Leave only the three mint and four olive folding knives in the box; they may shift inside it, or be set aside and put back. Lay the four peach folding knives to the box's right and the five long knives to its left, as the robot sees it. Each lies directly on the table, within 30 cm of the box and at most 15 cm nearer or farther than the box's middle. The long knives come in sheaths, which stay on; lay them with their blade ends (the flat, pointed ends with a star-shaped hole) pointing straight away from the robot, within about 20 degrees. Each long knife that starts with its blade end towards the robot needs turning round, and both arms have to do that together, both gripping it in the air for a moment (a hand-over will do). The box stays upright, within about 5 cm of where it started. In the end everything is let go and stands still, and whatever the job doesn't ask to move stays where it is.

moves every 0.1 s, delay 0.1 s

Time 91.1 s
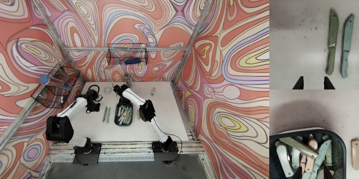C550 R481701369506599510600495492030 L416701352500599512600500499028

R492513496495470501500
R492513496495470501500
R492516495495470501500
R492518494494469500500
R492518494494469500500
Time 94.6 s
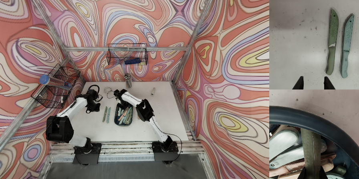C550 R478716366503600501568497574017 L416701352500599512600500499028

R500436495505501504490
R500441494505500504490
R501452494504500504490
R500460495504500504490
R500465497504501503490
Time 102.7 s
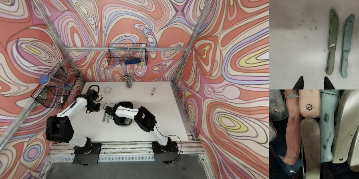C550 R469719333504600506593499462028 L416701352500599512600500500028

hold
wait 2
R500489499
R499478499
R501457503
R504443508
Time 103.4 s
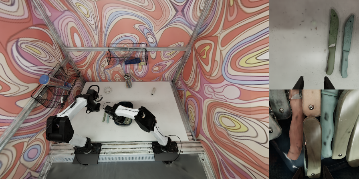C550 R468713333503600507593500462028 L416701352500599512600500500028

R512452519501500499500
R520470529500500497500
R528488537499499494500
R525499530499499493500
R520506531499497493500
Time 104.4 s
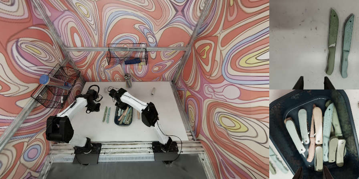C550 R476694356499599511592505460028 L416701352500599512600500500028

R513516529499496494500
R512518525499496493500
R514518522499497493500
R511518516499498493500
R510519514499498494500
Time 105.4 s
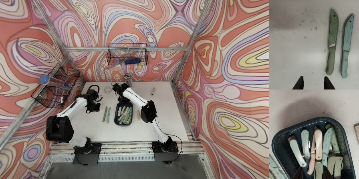C550 R480693367500599513593504463028 L416701352500599512600500500028

R507519512499499495500
R506520509498498495500
R507520505498499494500
R506520505498499495500
R506520506498499495500
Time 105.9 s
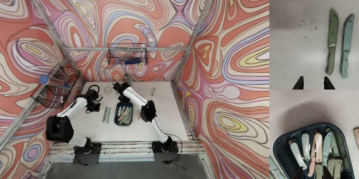C550 R480693369500599513593505464028 L416701352500599512600500500028

R506520506498499495500
R505519505498499495500
R504514504499500496500
R502506502
hold
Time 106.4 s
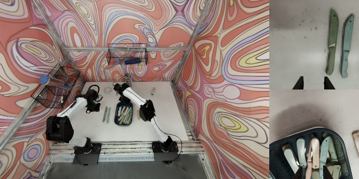C550 R482698370505599511593499464028 L416701352500599512600500500028

R499498500
R499498500
R499498500
R499498500
R499498500
R499498500
R499498500
R499498500
R499498500
R500501500501500501500
R500503500
R501508500503500503500
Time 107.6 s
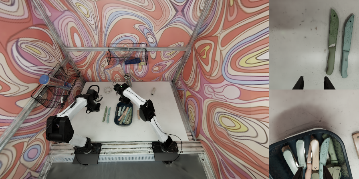C550 R482701370507599510593497464028 L416701352500599512600500500028

R500506501505499505500
R499507503508499507500
R496505509510499509500
R495511511511499509500
R495516514512499509500
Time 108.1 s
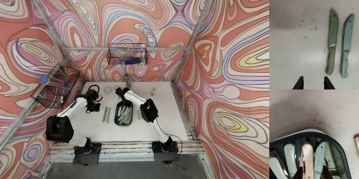C550 R485709367505599512594500465028 L416701352500599512600500500028

R494520516510499508500
R493517518509500507500
R491511519508500507500
R493509515506500505500
R496511511504499503500
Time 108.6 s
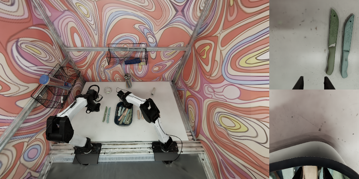C550 R484718370499598519593508465028 L416701352500599512600500500028

R498512508503499502500
R500514506
R501512504
R501509504
R501508503
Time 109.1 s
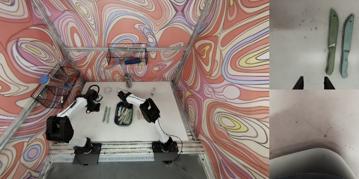C550 R483720372497598522593511466028 L416701352500599512600500500028

R502508502
R503508501
R501508498
R500507495
R499506494
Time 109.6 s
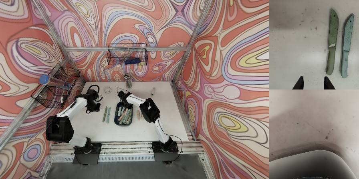C550 R483720372497598522593511466028 L416701352500599512600500500028

R497504493
R497502492
R497502493
R497501493
R497500494
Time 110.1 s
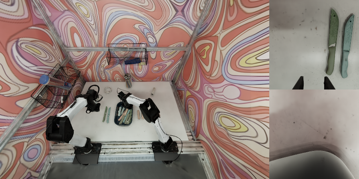C550 R483721371497598522593510466028 L416701352500599512600500500028

R498500494
R498500494
R498499494
R498499496
R499498497
R501498499
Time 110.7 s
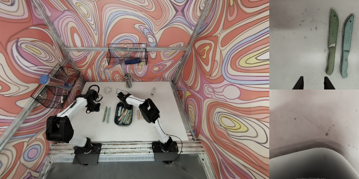C550 R482722370497598522593510466028 L416701352500599512600500500028

R501498499
R501498499
R501498500
R500498500
R500498500
R500498500
R500498500
R500498500
R500498500
R500498500
R500498500500500500472
R500498500500500500472
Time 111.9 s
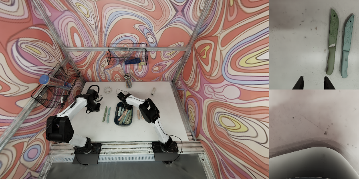C550 R483722370498598521593509465022 L416701352500599512600500500028

R499498501500499501478
R499498501500500501478
R499498501500500501478
R499490501
R499483501
R498466500
R497451499
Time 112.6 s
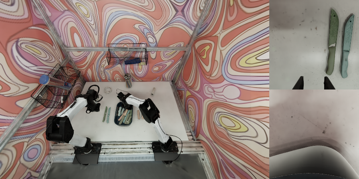C550 R483720370499598520593508465022 L416701352500599512600500500028

R496442499
R496440497
R498454494
R500468493
R502484493
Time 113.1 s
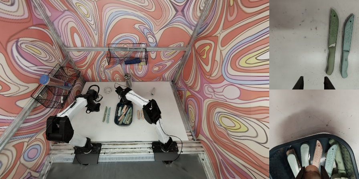C550 R481700370496597522593511466022 L416701352500599512600500500028

R502493496
R500496498
R498496500
R496496502
R496496502
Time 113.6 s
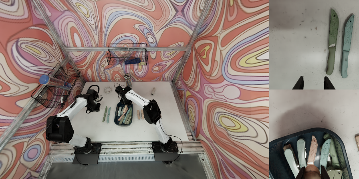C550 R483699368499598520594508466022 L416701352500599512600500500028

R496496503
R496497502
R497498502
R498499501
hold
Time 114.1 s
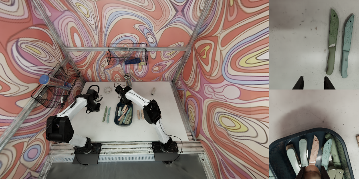C550 R482698369498598521593509465022 L416701352500599512600500500028

hold
R507499500500499500490
R516498499500498499490
R531496498500496498490
R541495496499493498490
R539496500500494498490
R539501501500492499490
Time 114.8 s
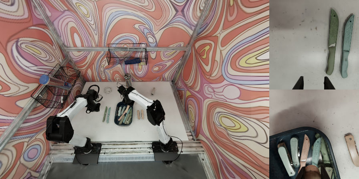C550 R492695367499598521594508468022 L416701352500599512600500500028

R538507499499491499490
R535511496498491498490
R535515497498491498490
R535519498499490499490
R531520497499491499490
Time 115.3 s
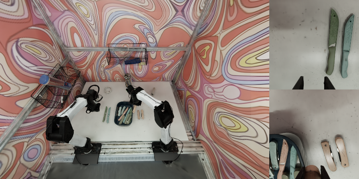C550 R507698365500598520597505475022 L416701352500599512600500500028

R532522498499491500490
R531522500500490500490
R533524498499490500490
R533527498499489500490
R531530499499488500490
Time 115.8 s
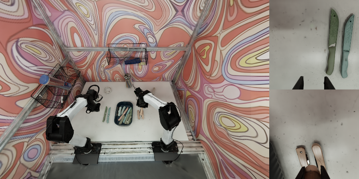C550 R521705364501598518598502482022 L416701352500599512600500500028

R529531498499487500490
R519533500499485499490 L511500501500503500500
R510535501500483499490 L522499502500506500500
R502530502500486500490 L535498503500509500500
R500528501499490500490 L543497505501510500500
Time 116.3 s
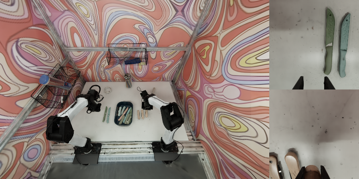C550 R530715363501598519600500495022 L421701352501599512600500494028

R499525499498493500490 L540496507501509500500
R500525497497495500490 L539496507501508500500
R501525495496497500490 L540496507500508500500
R502525494496498500490 L542496506500509501500
R502522493495498500490 L543496505500509501500
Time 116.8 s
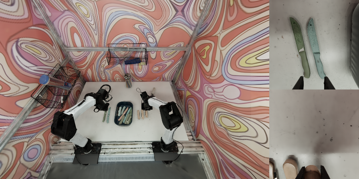C550 R529719365500598521600500499022 L439700354504599512598499478028

R502520493495498500490 L542496504500509501500
R502518493495498500490 L541497504500509501500
R502517493495498500490 L542497504499509501500
R502517492495498500490 L542497503499510501500
R502517492495498500490 L541497503499509501500
